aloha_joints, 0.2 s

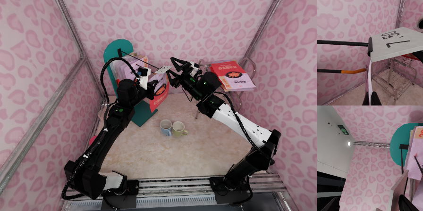R joints 41 92 95 18 -3 91, 377 24 542, 68 65 34, 25 23 -94, 69. L joints -22 75 77 -2 19 -4, 377 93 452, 75 -66 0, -66 -75 6, 3. Camera -145 95 870, 66 -2 -75, -3 -100 0
[-0.388, 1.305, 1.352, -0.032, 0.339, -0.061, 0.03, 0.712, 1.607, 1.657, 0.306, -0.056, 1.586, 0.73]

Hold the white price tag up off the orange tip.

[-0.372, 1.302, 1.351, -0.028, 0.342, -0.060, 0.00, 0.712, 1.607, 1.657, 0.306, -0.056, 1.586, 0.73]
